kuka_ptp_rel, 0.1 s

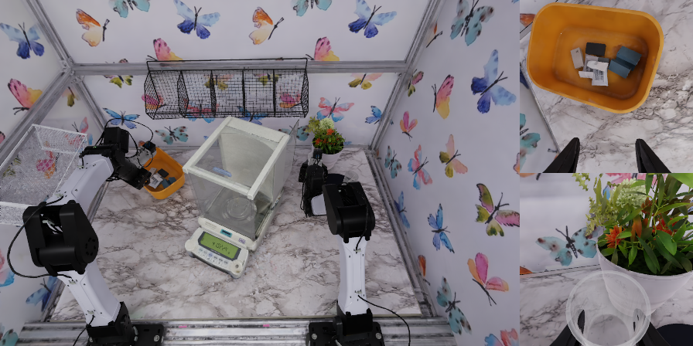R joints 7 131 67 53 17 3, 580 -283 83, 96 -19 -20, -19 -98 -1, 48. L joints 4 109 95 -51 1 34, 456 336 158, 42 2 -91, -46 -86 -23, 53. Camera -122 -69 885, 63 0 -77, -1 -100 0

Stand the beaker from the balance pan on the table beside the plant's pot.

R: PTP_REL {A1 0.04, A2 1.00, A3 0.05, A4 1.04, A5 0.00, A6 -0.07}
R: GRIP(44.4)
L: GRIP(53.6)
